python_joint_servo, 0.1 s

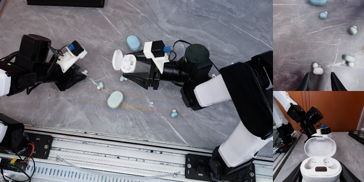R joints 29 100 25 73 -59 -2, 233 -10 148, 3 100 -1, 100 -3 1, 59. L joints -18 68 21 -4 19 21, 248 166 38, 48 -49 -73, -72 -70 1, 36. Camera -99 -70 701, 42 5 -91, 13 -99 0
right.servo_j([0.514, 1.741, 0.442, 1.266, -1.032, -0.031])
right.gripper.move(0.059)
left.servo_j([-0.310, 1.180, 0.363, -0.073, 0.332, 0.362])
left.gripper.move(0.036)

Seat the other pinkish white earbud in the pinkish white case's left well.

right.gripper.move(0.046)
left.servo_j([-0.314, 1.175, 0.379, -0.094, 0.308, 0.349])
